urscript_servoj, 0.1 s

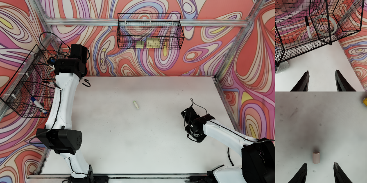R joints 22 80 43 -46 23 70, 244 -273 54, 26 -31 -92, -75 -66 1, 45. L joints -3 103 125 -79 -35 -62, 401 383 343, 45 55 -71, 88 -42 24, 47. Camera -119 56 880, 63 0 -78, 0 -100 0
servoj([0.3897, 1.3981, 0.7577, -0.7999, 0.3989, 1.2188]) # right
rq_move(126) # right
servoj([-0.0576, 1.7974, 2.1759, -1.3869, -0.6117, -1.0781]) # left
rq_move(121) # left

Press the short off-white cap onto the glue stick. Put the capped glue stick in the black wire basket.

servoj([0.3896, 1.3981, 0.7577, -0.7999, 0.3978, 1.2188]) # right
rq_move(123) # right
servoj([-0.1211, 1.7063, 1.9353, -1.2952, -0.4707, -0.8746]) # left
rq_move(107) # left
